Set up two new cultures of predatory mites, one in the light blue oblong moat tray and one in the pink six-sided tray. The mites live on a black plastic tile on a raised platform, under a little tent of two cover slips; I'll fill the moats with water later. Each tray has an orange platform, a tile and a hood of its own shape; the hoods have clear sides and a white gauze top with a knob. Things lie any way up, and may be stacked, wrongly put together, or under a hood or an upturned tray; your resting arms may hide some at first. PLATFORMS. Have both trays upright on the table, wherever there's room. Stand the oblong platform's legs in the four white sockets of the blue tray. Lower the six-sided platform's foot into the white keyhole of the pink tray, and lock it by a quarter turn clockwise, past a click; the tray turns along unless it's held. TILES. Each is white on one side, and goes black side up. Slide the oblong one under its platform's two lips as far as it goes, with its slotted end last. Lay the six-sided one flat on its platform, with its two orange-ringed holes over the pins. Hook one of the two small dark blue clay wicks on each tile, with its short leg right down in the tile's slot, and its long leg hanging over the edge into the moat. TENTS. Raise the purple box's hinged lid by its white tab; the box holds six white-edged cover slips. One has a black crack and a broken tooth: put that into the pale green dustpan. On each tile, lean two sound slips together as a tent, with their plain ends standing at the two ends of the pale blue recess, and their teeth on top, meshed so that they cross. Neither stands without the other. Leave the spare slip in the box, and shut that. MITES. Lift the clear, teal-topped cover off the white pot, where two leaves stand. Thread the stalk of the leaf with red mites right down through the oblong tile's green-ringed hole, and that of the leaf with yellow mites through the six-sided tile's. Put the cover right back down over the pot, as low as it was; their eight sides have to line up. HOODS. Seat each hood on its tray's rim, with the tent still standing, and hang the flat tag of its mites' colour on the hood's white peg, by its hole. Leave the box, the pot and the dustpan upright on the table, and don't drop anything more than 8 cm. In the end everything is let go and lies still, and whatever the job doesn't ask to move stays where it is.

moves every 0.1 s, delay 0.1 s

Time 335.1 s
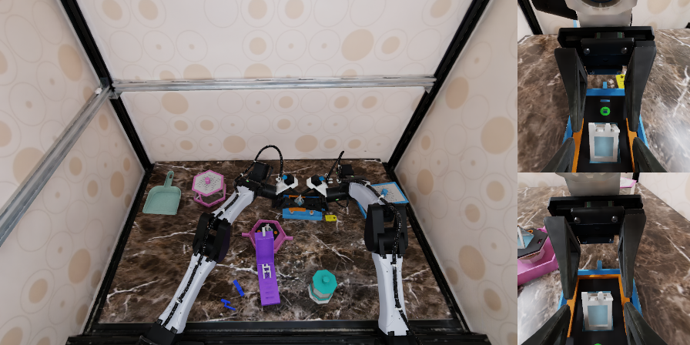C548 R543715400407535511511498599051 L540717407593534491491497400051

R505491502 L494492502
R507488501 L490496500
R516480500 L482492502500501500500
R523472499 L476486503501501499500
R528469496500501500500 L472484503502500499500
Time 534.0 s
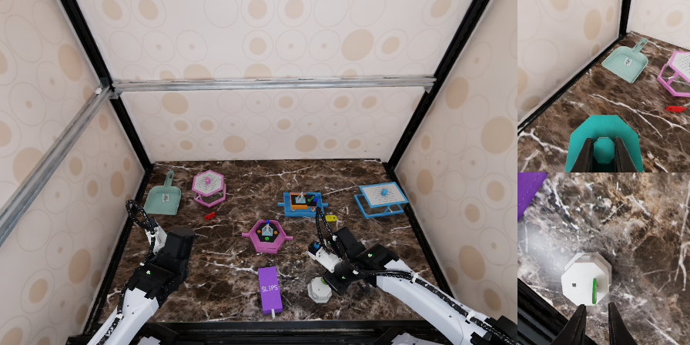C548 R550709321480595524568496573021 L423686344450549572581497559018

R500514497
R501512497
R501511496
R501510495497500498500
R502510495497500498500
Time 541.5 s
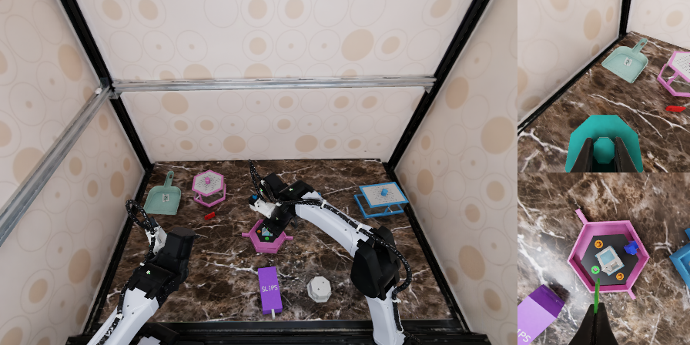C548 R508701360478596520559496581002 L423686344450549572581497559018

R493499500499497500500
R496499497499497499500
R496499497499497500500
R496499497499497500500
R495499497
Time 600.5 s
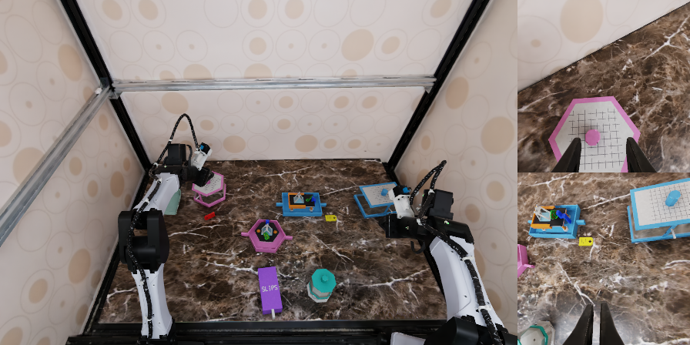C548 R592681357481575563598515511008 L448696425540566564585499447040

L489528498494495500500
L489530499494495500500
L490529499494495500500
L493527500494496500500
L495527500495497500500
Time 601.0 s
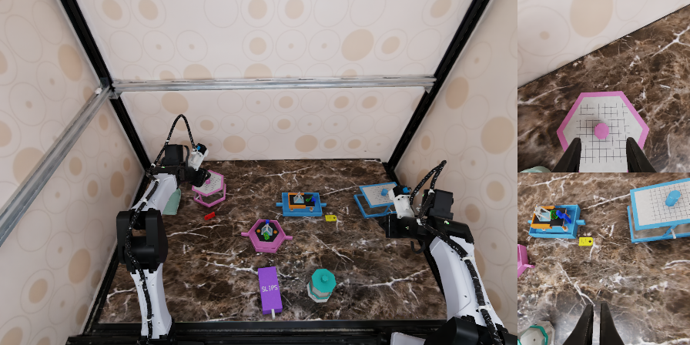C548 R592681357481575563598515511008 L445697425538567564587499450040

L497527499495497500500
L498527499495498499500
L498527499495498499500
L498525500495498499500
L498523500495498499500
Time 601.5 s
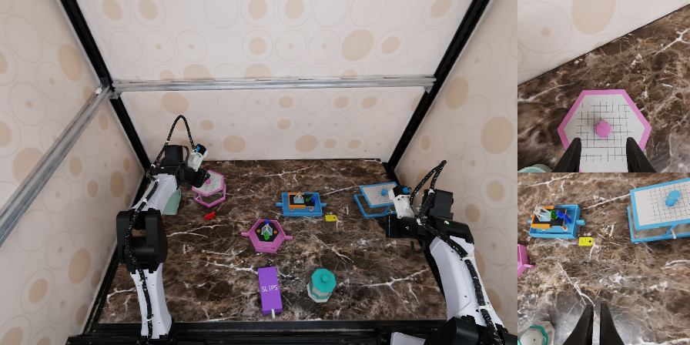C548 R592681357481575563598515511008 L444699425537567564587499451040

L498520501496498500500
L499516500497499500500
L499509500
hold
L500497501
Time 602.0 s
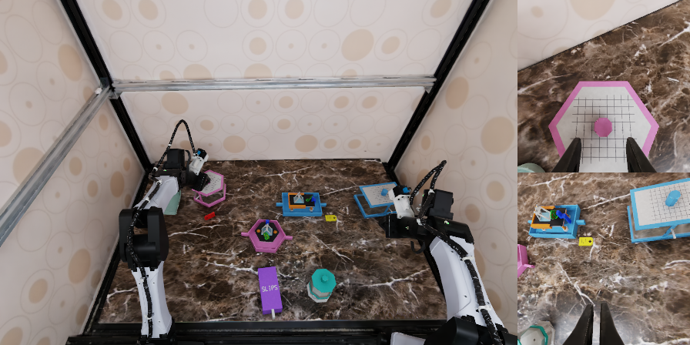C548 R592681357481575563598515511008 L444705424536570562588496453040

L500497501
L501498501
L500498500
L500498500
L500498500
L500498501
L500498500
L500498500
L503503503
L505508506
L504508506
L505511506
L504510506
L505508507
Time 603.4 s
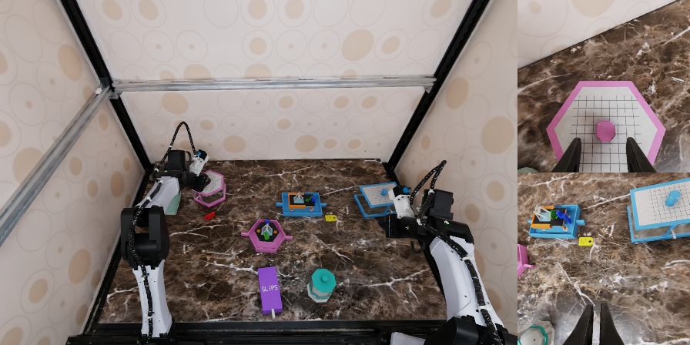C548 R592681357481575563598515511008 L444707426536570562588497453040

L505507506
L506507506
L507506506
L508506507
L508505506
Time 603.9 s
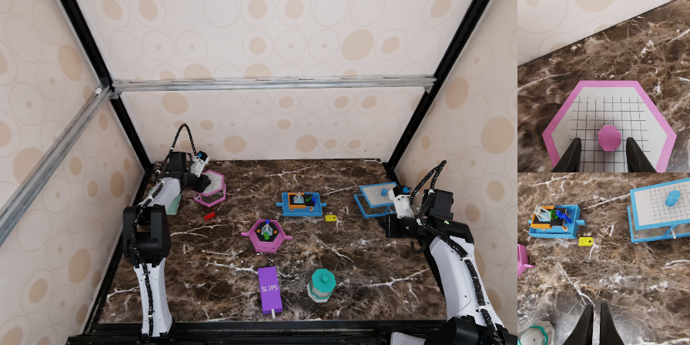C548 R592681357481575563598515511008 L443711427535570562589497454040

L508503505
L506499505
L506497504
L506498504
L506498503
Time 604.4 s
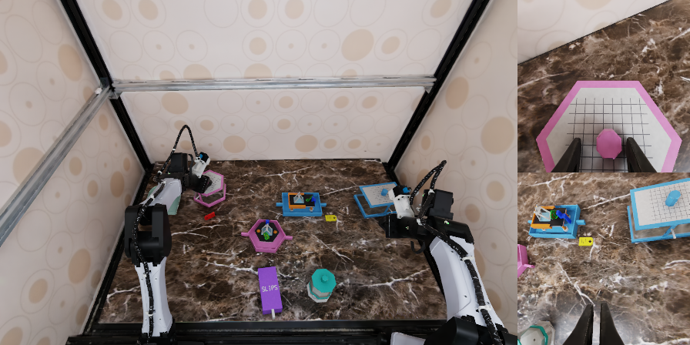C548 R592681357481575563598515511008 L444712428535570562589497454040

L506498503
L505498503
L503499502
hold
hold
hold
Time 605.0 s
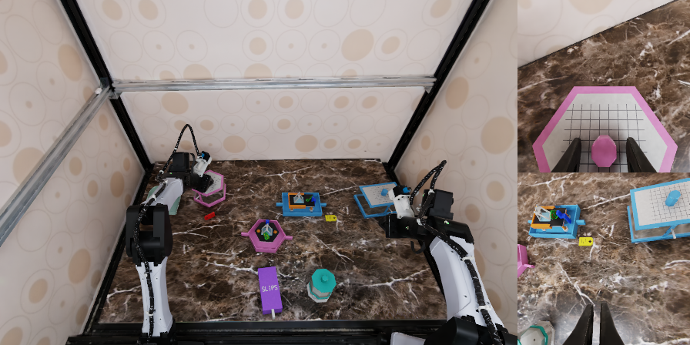C548 R592681357481575563598515511008 L446712428536570562588497453040

L500501500500500500461
L500501500500500500461
L500500500500500500482
L500500500500500500482
L500500500500500500482
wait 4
L500495501
L499490503501500500490
L500484502
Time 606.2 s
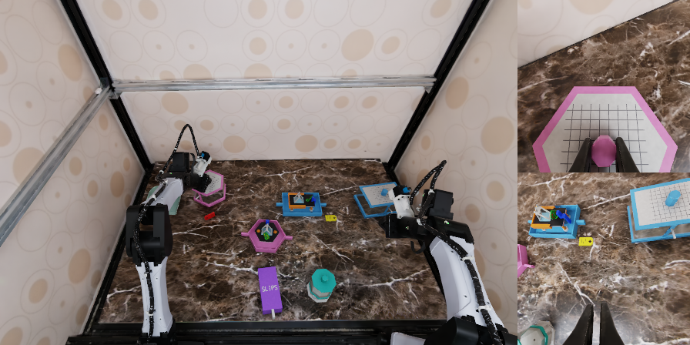C548 R592681357481575563598515511008 L446711429535569563588497453020

L500480500
L500474497
L500469494499501500490
L500473494
L500478494
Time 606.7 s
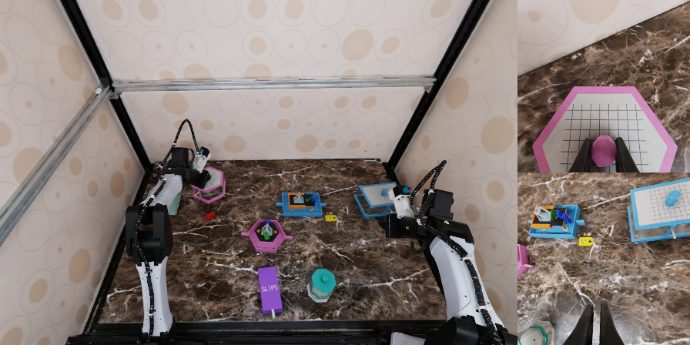C548 R592681357481575563598515511008 L445706430535569563588497453020

L500484493
L501486494
L500485495
L500483497
L500482498
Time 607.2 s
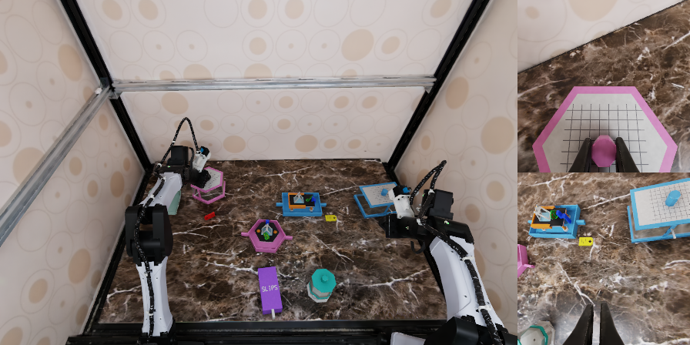C548 R592681357481575563598515511008 L445706428535571560588495454020

L501483500503500500490
L501485501
L500492501
hold
L500504500
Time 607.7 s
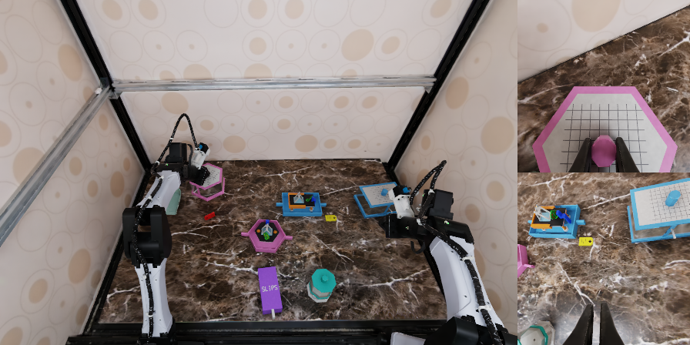C548 R592681357481575563598515511008 L445701428535569563588497453020

L500505500
L500504500
L500504500
L500504500
L500504500
L500504500
L500504500
L500504500
L508493497498499500490
L517483494497498500490
L528476490496497500490
L536471487497496500490
L538469483496494500490
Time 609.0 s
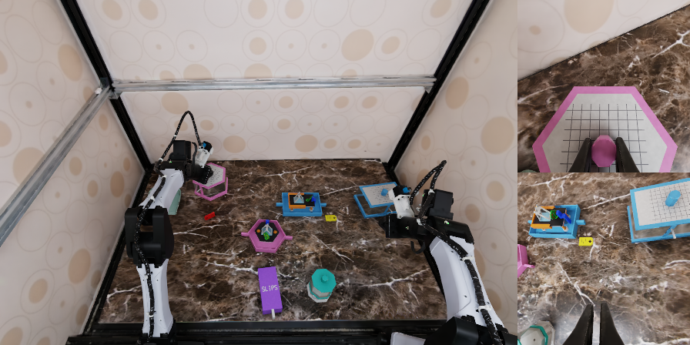C548 R592681357481575563598515511008 L451699427535571560588495454020

L523474487497494501490
L519473487498492501490
L520476484498491501490
L525476480497490502490
L522478483498492502490
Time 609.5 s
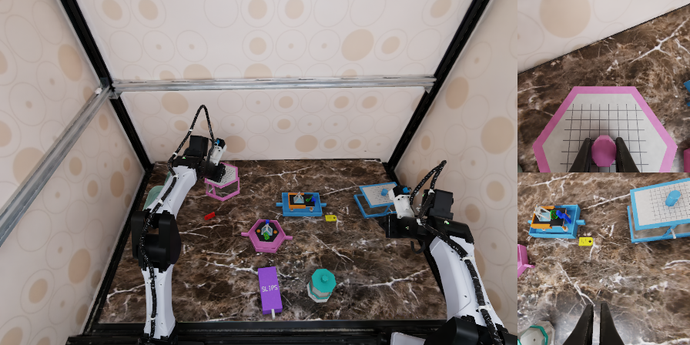C548 R592681357481575563598515511008 L465691421532575559591494458020

L524478481499492502490
L522479480499490501490
L524477477499489502490
L517481481499491501490
L518482479499491502490
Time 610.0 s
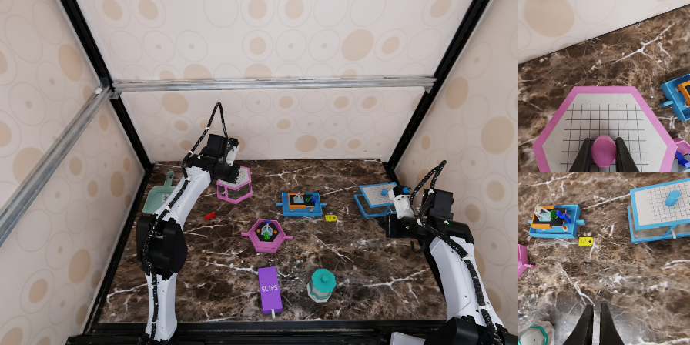C548 R592681357481575563598515511008 L477686413528576558593494463020

L518482477500489502490
L520479474501488502490
L515480479502490502490
L515482476502490501490
L513487474501489502490
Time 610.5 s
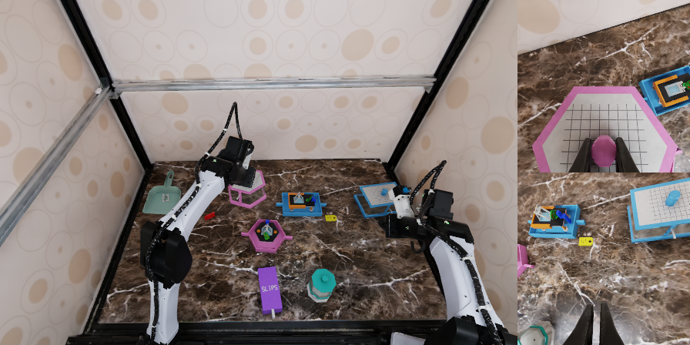C548 R592681357481575563598515511008 L489679403525576560595494468020

L515490469501488503490
L510494474500490503490
L511496472501489502490
L508497471502488502490
L510497466503487503490
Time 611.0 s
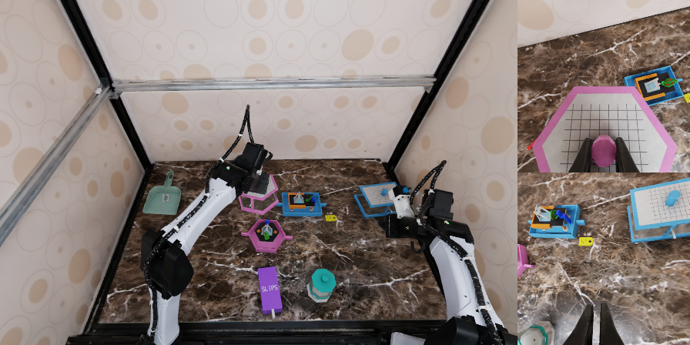C548 R592681357481575563598515511008 L497676393521575562596495474020

L507495474503489502490
L507499473504489501490
L502505474505488501490
L501508474505487502490
L501502484506490501490
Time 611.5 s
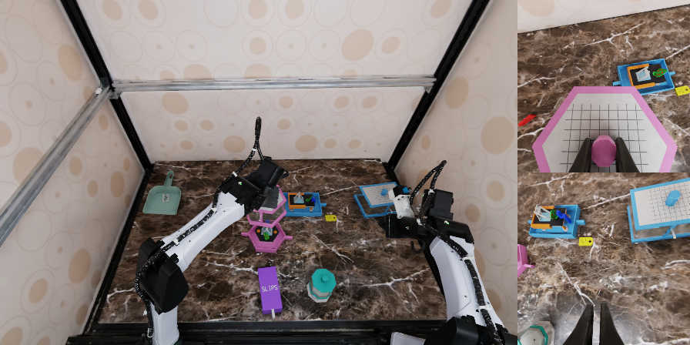C548 R592681357481575563598515511008 L503677380516575565598496481020

L500501492507491500490
L496505495506491500490
L493505497506492501490
L495506498505494501490
L496505500505495501490
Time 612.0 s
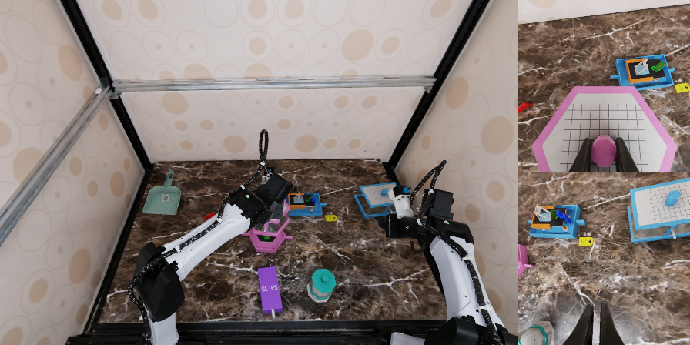C548 R592681357481575563598515511008 L506680374513573567599495486020

L495505501505495501490
L495505501505495502490
L495505500504495502490
L495505499504496502490
L495505499504496501490
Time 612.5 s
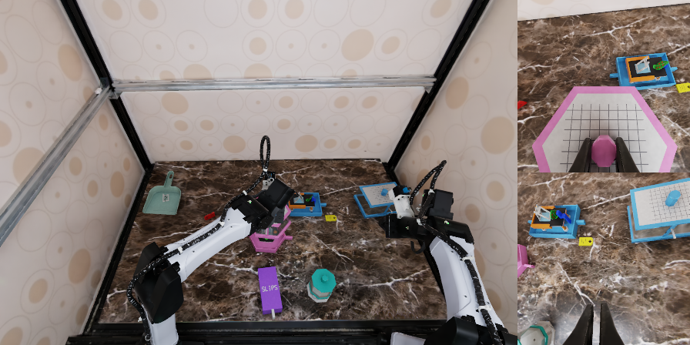C548 R592681357481575563598515510008 L506683374512572568599495487020

L494503500504496502490
L494499501504496502490
L494497502504496502490
L493497501504496502490
L493497501504496502490
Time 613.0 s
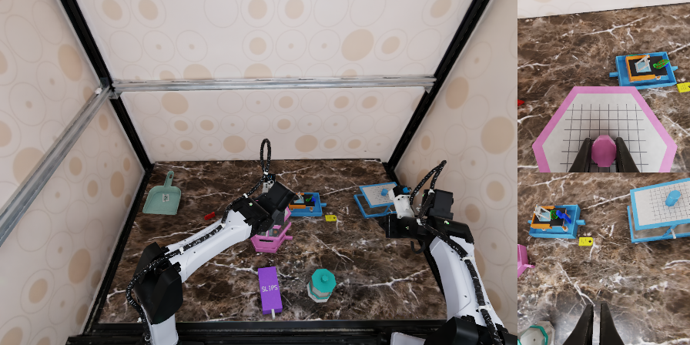C548 R592681357481575563598515510008 L507685374512572569599495488020

L493498501504496502490
L494498501503497502490
L496499501502498502490
L497499501
L499500500
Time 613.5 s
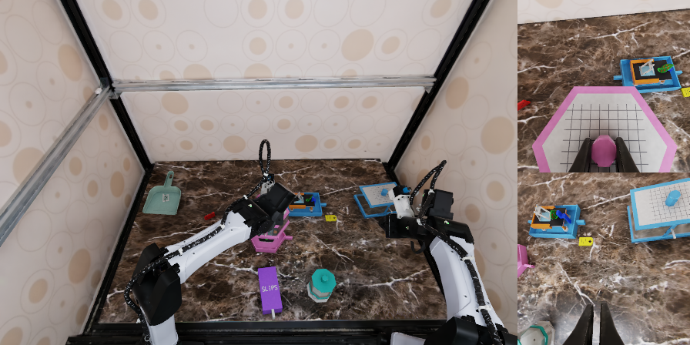C548 R592681357481575563598515510008 L505684374509569571600497491020

hold
hold
hold
L500508499
L500515499
L500520500
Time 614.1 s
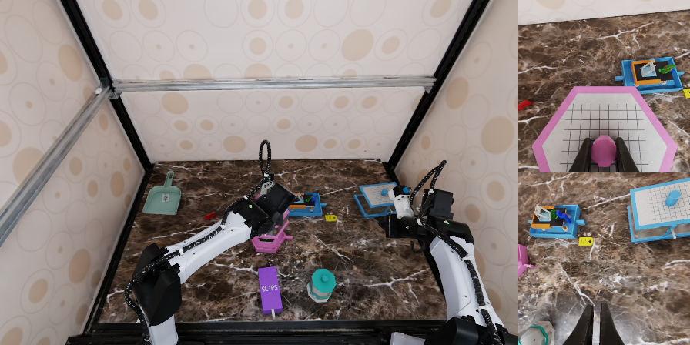C548 R592681357481575563598515510008 L505685374508569572600497491020

L502519501
L503517503
L504517503501500497490
L504519503
L504520503
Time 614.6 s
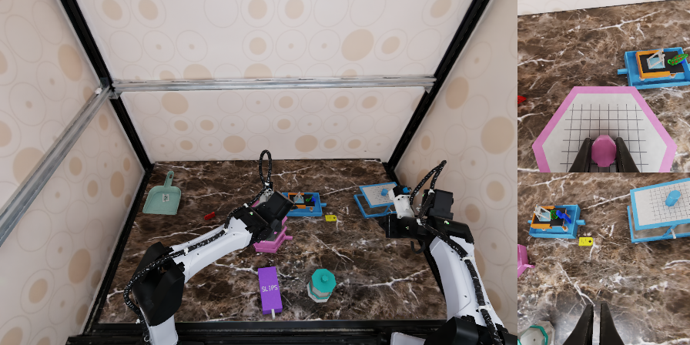C548 R592681357481575563598515510008 L504693373508570571600498491020

L504514503
L504513504
L504513504
L504516503
L503515502
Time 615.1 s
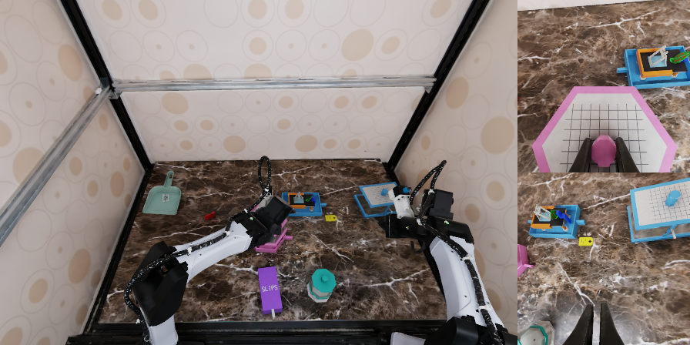C548 R592681357481575563598515510008 L504697373509569572600496491020

L503515502
L503517502
L502520502
L502521502
L503519502
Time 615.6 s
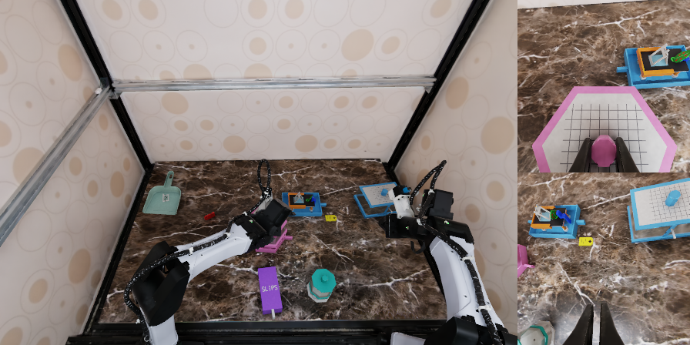C548 R592681357481575563598515510008 L504699374510568573599495491020

L503517502
L503516502
L502517502
L502517501498501502490
L501515501
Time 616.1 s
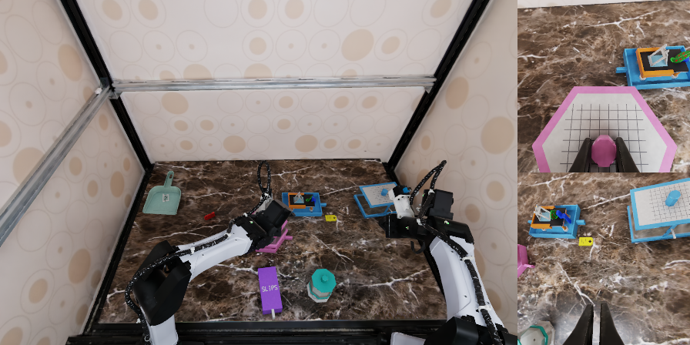C548 R592681357481575563598515510008 L505701374510568573599495491020

L500510500
L501503501
hold
hold
hold
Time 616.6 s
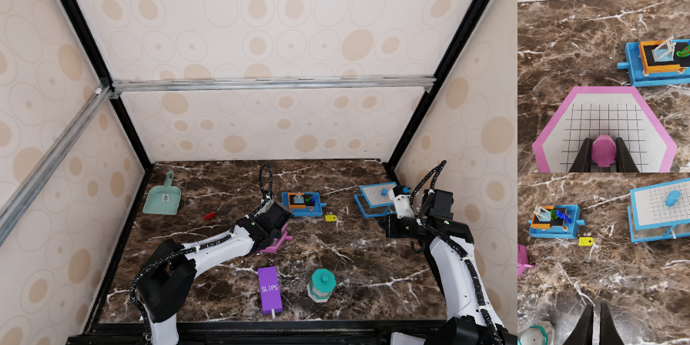C548 R592681357481575563598515510008 L505704374509568572600496491020

hold
hold
L500502499
L500505499498500501490
L500507500
L499508500
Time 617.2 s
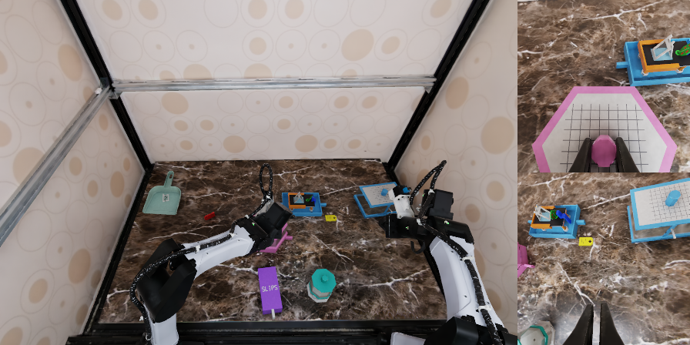C548 R592681357481575563598515510008 L505704374510569572599496490020

L500508500498500501490
L500507499498500501490
L500505499
L499504499
L499502499
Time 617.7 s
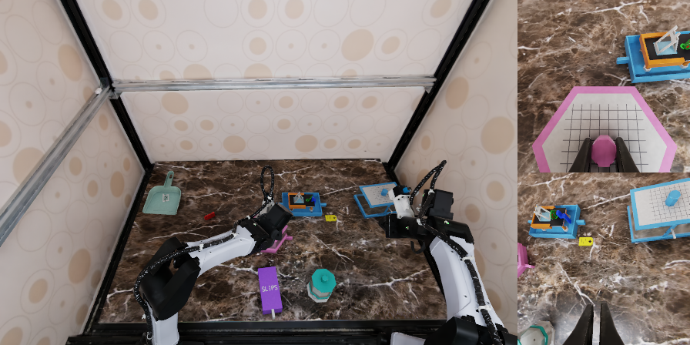C548 R592681357481575563598515510008 L505707374509570571599497490020

hold
L499501499499499501518
L499501499499499501518
L499501499499500501515
hold
hold
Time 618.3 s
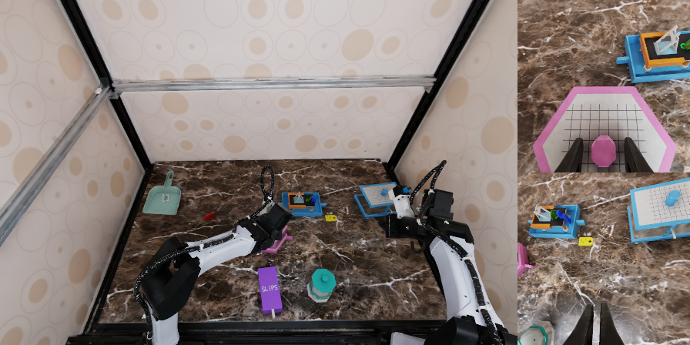C548 R592681357481575563598515510008 L505707374509570571599497490036

hold
hold
hold
L501499501
L501498501
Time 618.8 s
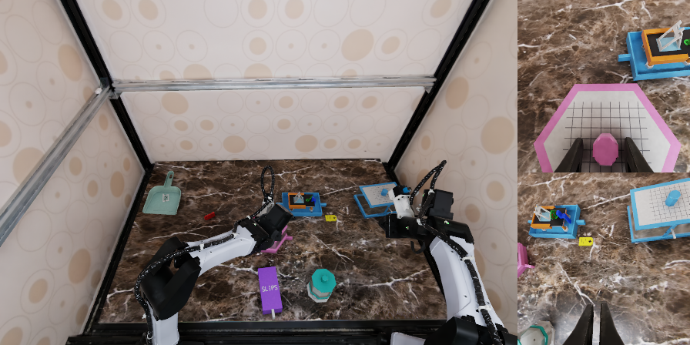C548 R592681357481575563598515510008 L505708373508571570599498490036

L501498501
L501498501
L501498501
L501498501
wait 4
R507505512504501500530 L501497500501500499500
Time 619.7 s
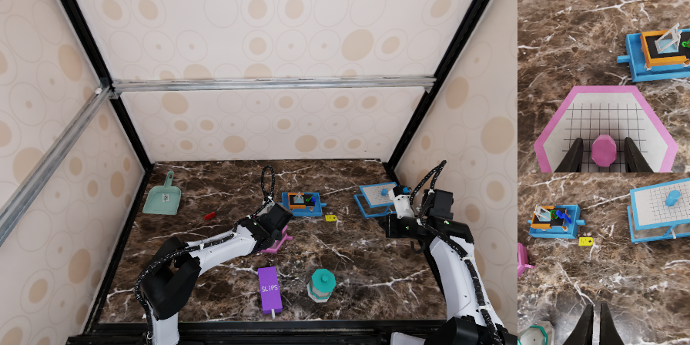C548 R592681357481575563598515510008 L505707374509571570599498490036

R514510525506501499530 L503493500
R514511525506500499517 L503493501
R516512531508499498500 L502490499
R517510535511498497500 L500490497
R518509538512498497500 L499491495
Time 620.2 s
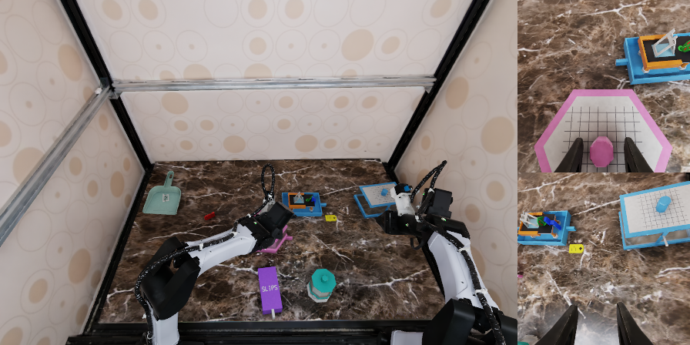C548 R597685364484573566599514509037 L506706374509570570599497490036

R520510541513498496500 L499484490
R520509542514497496500 L498477486
R519507540514497496500 L498472484
R520507541514497496500 L492470487502498498500
R520506543515497495500 L486472491502497497500
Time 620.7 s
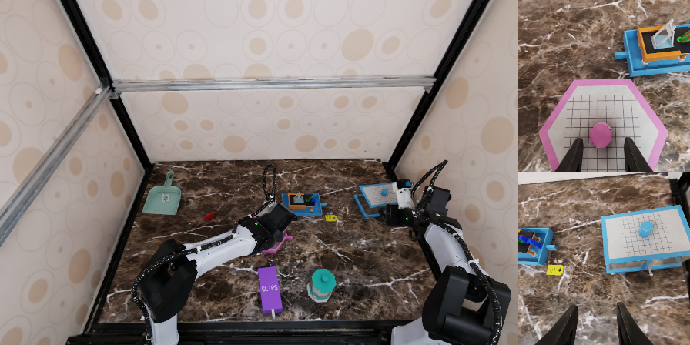C548 R605693377486567573599510510037 L506704370509572568599499489036

R520503542515498495500 L482477493502497497500
R521501544516498495500 L480482494501497497500
R523496547517498494500 L476488494500497497500
R523493546517498494500 L475494494499497497500
R523495546517498494500 L475497493499498497500
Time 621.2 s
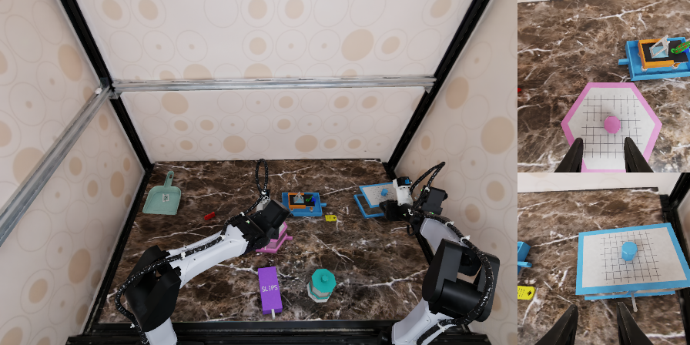C548 R613701390488560579599506511037 L501697369509571570600496491036

R523497545517497494500 L476496492499499497500
R519495538515497495500 L481495493499499497500
R512491526512498496500 L482493494500499496500
R506486515509498496500 L481494494500500496500
R502483511508498497500 L477496493499500496500
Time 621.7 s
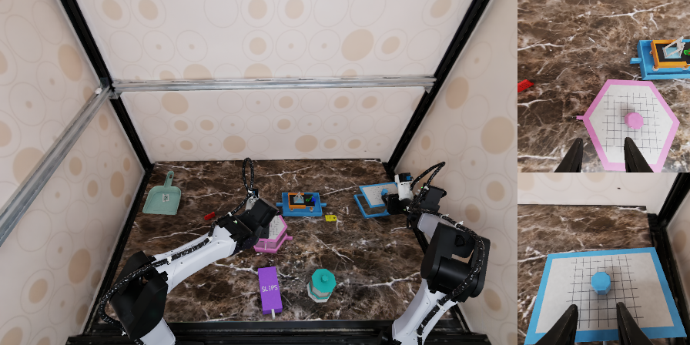C548 R620705401490551585599501511037 L493697368509572568600493495036

R502486509506498497500 L478494494500500496500
R501488507506498498500 L478493494500500495500
R501489507505498498500 L478494493500500496500
R501491506504499498500 L477494494500500495500
R502494504503499499500 L476494494500500495500
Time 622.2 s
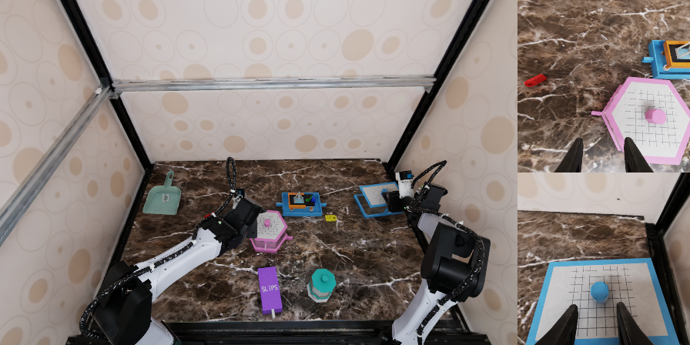C548 R620703403489548587599499513037 L485695367510573568599489497036

R501498502 L477495493499501495500
L479495493499501496500
R501503499 L481496492499501496500
R501503499 L482498491499501497500
R501503499 L480499490499501497500
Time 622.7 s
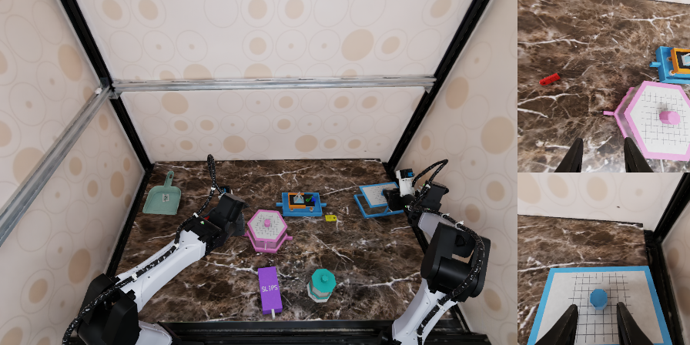C548 R620701403489546588599498514037 L476693367512573567599484500036

R500502499 L478498491499501497500
R500502499 L476498491499501496500
L476498491498501496500
L479499490498502496500
L482499490498502497500
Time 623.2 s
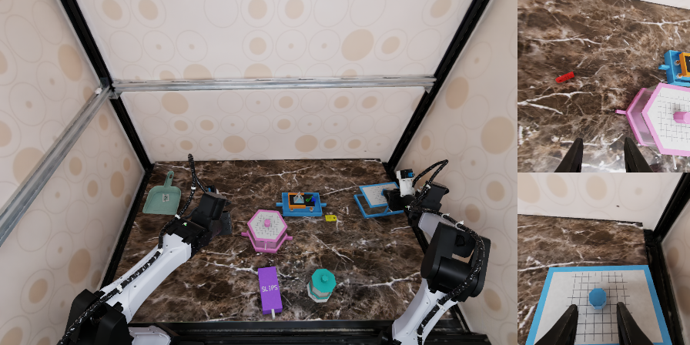C548 R621701403489546588599498513037 L467691366513573567598479503036

L483500489498502497500
L483500490499502497500
L481500490499502496500
L480500490499502496500
L480499490498502496500
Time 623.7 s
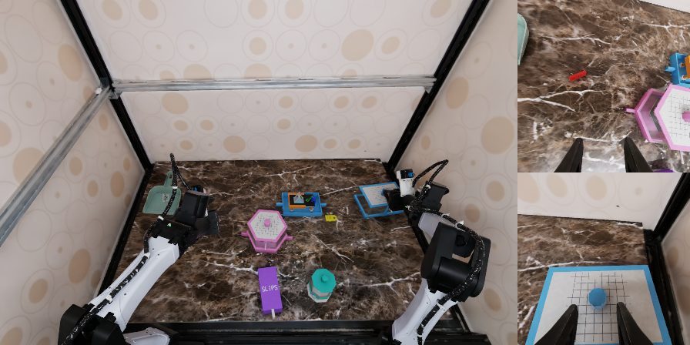C548 R621701403489546588599498513037 L457690365515574566597475506036

L481499490498502496500
L483499489498503496500
L485498490499503496500
L486497491500503496500
L487497491500503496500
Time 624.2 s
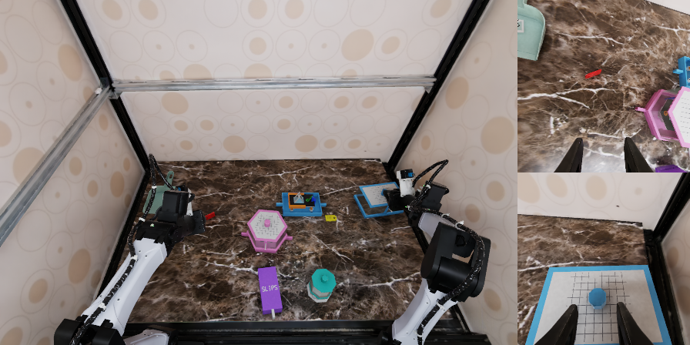C548 R621701403489546588599498513037 L449690364516575564596472509036

L485496491500503496500
L484495491500502496500
L483494492501502495500
L484492493501503495500
L485490494502503495500
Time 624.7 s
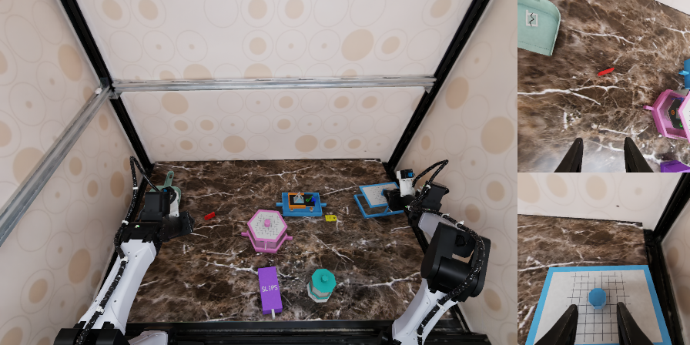C548 R621701403489546588599498513037 L440690362517577562594468513036

L487488495502504496500
L489488496502504496500
L489489496502504496500
L495493497502504497500
L496495497501504497500
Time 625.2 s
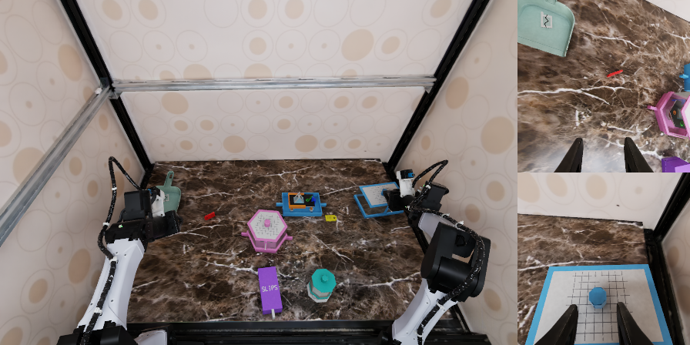C548 R621702403489546588599498513037 L431688361519576562592465515036

L496495498501504497500
L494494498501503497500
L494494499501502497500
L497495499501503497500
L497495499501503497500
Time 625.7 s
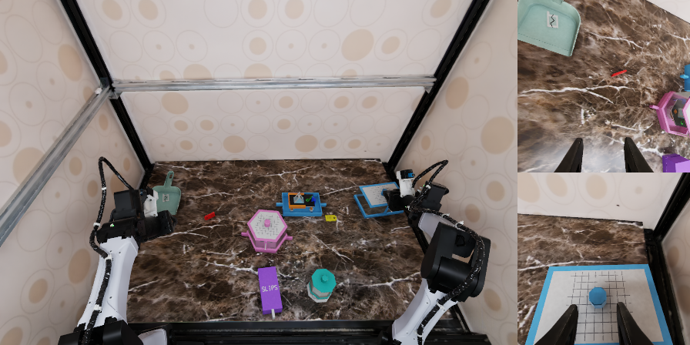C548 R621702403489546588599498513037 L427687360521576561592463515036

L496495498501503497500
L498495499502503497500
L501495499502503497500
L504496500502503498500
L504496500502503498500
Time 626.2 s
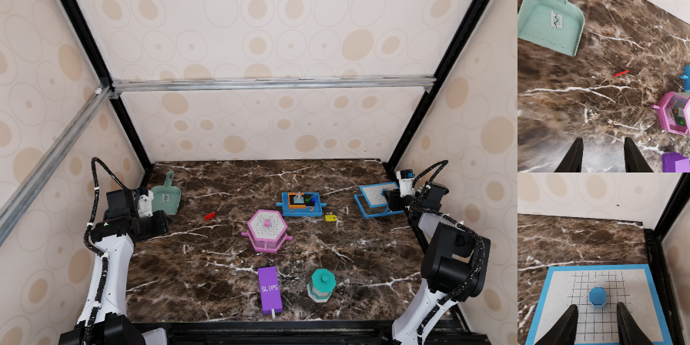C548 R621702403489546588599498513037 L425687360522576561591462515036

L504496501502502498500
L504496501502502498500
L503496501
L502497500
L501498500
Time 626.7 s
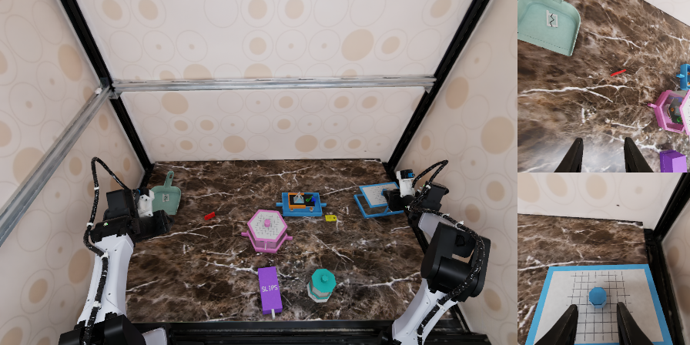C548 R621702403489546588599498513037 L426686360524576561591460514036

hold
hold
R498505504
R496509508
R496509508
R498507510
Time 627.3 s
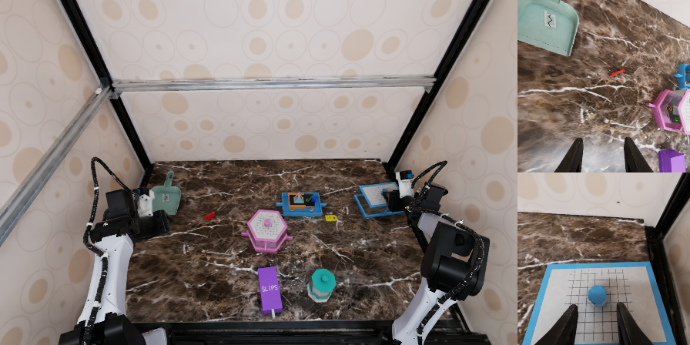C548 R621704403489548587599499513037 L426686360525575561590460513036

R498501512
R497499514503500498500
R498497513503500498500
R499495514504501498500
R500493515504501498500
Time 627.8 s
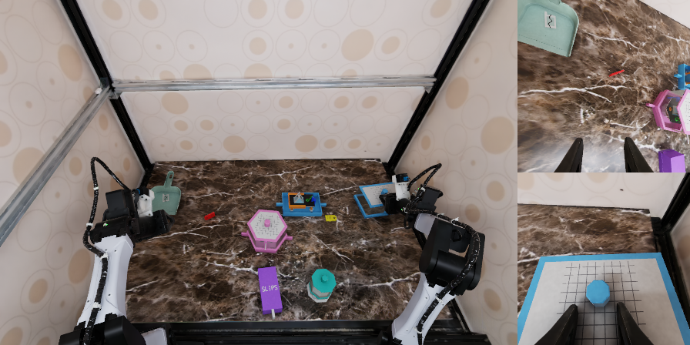C548 R620709404488549586599500514037 L426686360525575561591460513036

R499495515504501498500
R499496514503501498500
R498496511503501499500
R499496510
R499496508
